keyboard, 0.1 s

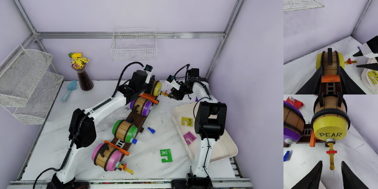R 184 745 629, -57 73 38, 50 -6 87, 43. L 45 658 642, 43 46 78, 87 0 -49, 40. Camera 884, 0 77 64, 100 0 0

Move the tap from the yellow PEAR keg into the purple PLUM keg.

R> f3 w1
